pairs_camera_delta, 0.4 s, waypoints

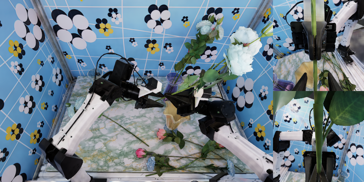R 112 15 550, -92 -29 -26, 16 -89 43, 2. L 93 37 597, 94 31 13, -22 87 -44, 36. Camera 888, 0 -64 -77

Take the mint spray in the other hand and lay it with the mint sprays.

R: position x=+0 y=+0 z=+0 grip=-2 | L: position x=+1 y=-4 z=-3 rotation rx=+1.5 ry=+0.4 rz=-0.3 grip=-1
